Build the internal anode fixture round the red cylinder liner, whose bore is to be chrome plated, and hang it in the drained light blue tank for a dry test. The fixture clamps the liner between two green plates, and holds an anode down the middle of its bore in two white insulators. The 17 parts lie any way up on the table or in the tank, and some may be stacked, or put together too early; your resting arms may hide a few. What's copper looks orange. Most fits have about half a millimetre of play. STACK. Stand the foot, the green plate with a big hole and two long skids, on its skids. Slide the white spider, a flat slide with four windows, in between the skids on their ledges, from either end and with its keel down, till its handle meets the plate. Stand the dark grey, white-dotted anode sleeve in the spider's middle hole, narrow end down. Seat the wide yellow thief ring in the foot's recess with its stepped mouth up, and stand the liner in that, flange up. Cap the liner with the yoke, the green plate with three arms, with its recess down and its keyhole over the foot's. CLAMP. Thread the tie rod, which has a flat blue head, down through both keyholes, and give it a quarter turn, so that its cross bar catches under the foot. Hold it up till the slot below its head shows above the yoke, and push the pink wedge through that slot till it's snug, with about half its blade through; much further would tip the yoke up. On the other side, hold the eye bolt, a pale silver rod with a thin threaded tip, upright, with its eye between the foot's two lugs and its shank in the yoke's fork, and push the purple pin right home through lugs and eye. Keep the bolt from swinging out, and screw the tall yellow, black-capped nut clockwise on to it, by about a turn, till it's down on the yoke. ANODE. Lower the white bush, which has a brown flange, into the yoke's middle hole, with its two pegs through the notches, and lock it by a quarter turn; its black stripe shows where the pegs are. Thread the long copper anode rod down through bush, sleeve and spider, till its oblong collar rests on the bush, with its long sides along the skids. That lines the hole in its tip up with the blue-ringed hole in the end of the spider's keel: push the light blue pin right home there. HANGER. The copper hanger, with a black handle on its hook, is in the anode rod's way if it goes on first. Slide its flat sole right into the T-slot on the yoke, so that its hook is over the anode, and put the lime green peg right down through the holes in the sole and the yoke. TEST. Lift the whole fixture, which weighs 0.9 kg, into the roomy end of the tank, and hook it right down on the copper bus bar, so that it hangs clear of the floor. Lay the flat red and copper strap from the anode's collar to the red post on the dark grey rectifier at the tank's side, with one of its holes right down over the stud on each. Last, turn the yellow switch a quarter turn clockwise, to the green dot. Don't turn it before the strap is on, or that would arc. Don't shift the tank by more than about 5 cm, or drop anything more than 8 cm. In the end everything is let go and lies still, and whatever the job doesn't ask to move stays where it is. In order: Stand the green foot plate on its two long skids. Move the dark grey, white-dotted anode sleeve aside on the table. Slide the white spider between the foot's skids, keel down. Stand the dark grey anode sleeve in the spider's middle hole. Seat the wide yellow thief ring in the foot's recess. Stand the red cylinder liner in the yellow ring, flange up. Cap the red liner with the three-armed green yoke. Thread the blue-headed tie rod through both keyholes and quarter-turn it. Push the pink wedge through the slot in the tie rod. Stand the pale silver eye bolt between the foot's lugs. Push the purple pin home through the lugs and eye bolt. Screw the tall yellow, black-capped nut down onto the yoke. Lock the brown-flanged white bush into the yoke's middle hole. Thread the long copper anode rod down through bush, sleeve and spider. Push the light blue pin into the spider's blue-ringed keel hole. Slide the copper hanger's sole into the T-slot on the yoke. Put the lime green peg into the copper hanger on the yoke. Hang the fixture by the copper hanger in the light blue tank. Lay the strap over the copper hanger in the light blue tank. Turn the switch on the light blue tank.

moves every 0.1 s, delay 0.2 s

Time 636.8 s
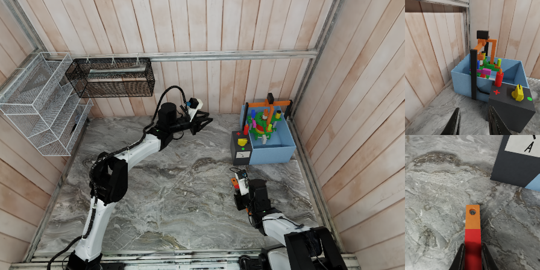C551 R532716354474565571594499535020 L504670415590512541541500409032

R499456511504501500490
R500453510503502500490
R502453509502503500490
R504452512500507501490
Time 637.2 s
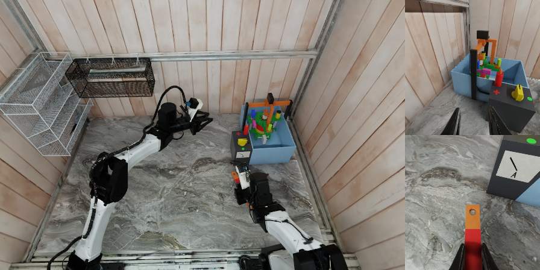C551 R532705356475563573594498534020 L504670415590512541541500409032

R507450516498509501490
R509447526498514501490
R512446534497518501490
R514452541496521501490
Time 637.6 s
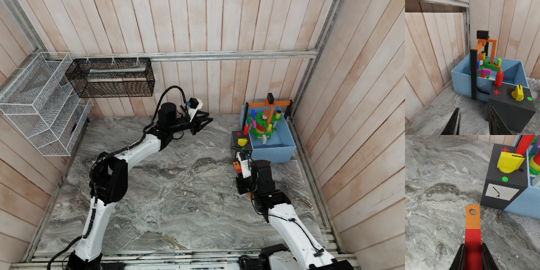C551 R533690360478564574596499529020 L504670415590512541541500409032

R516454545495524501490
R517456548497526501490
R518456550498528500490
R519458550499529500490
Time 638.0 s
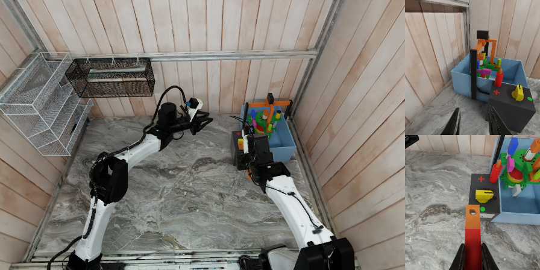C551 R536674373492568572599501510020 L504670415590512541541500409032

R520459551500531499490
R521463550502533498490
R522467549502534497490
R522475540503533496490
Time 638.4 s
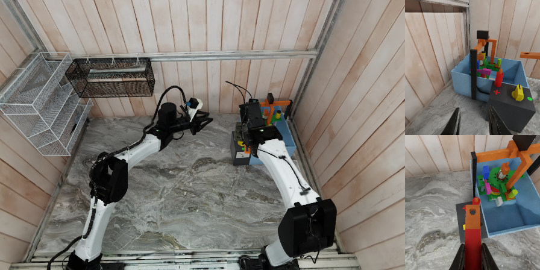C551 R539661391511571570599501484020 L504670415590512541541500409032

R522482533504531496490
R520489522504527495490
R518492518505525495490
R516496516506522494490
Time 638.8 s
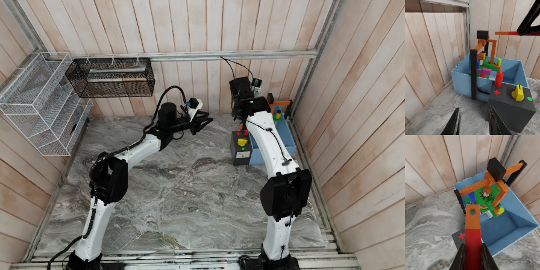C551 R543653406531569565590500456020 L504670415590512541541500409032

R515499516507521494490
R513506516507520494490
R512510518507519494490
R509513515506515494490
